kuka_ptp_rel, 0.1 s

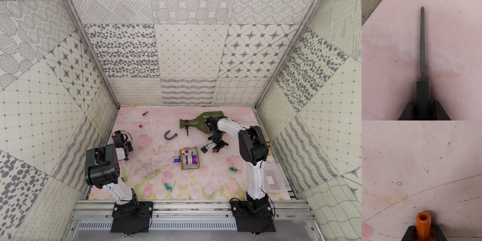R joints 23 124 91 -69 3 -99, 333 -173 19, -17 -11 -98, 83 51 -20, 22. L joints 18 98 36 15 -6 -4, 362 437 14, 61 29 -73, 42 -91 -1, 24. Camera -128 62 882, 63 0 -77, 0 -100 0

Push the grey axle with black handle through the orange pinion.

R: GRIP(0.0)
L: PTP_REL {A1 0.01, A2 0.00, A3 0.05, A4 -0.09, A5 0.01, A6 0.06}
L: GRIP(20.9)
